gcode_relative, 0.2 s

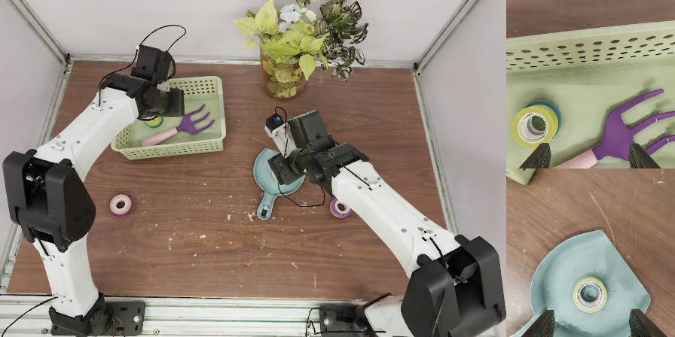R 367 -118 99, 40 27 -88, 57 -82 0, 55. L 529 191 91, 48 3 -88, 5 -100 -1, 60. Camera 67 -39 777, 38 0 -93, 2 -100 1

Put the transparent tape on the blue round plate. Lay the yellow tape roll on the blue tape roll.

T1 G91 G1 X0.0 Y0.0 Z0.0 A0.0 B0.0 C0.0 S55.0
T2 G91 G1 X0.2 Y-0.3 Z0.9 A0.0 B-0.1 C-0.1 S61.1
